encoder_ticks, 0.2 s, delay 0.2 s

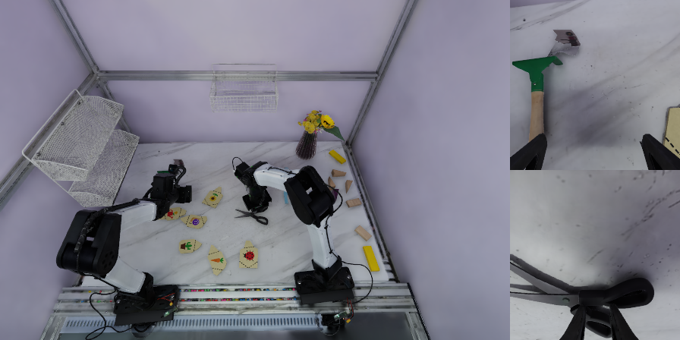R joints 34 116 81 -57 0 16, 293 -99 28, -5 -2 -100, 31 -95 1, 22. L joints -14 90 40 7 -7 -1, 396 224 80, 74 -6 -67, -14 -99 -7, 88. Camera -179 -38 904, 62 -6 -79, -10 -100 0
2436,3368,2966,1397,2047,2235,22,1892,3073,2508,2128,1963,2037,88

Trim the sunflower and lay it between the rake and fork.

2441,3214,2806,1552,2039,2093,15,1828,3148,2649,1919,1993,2027,88
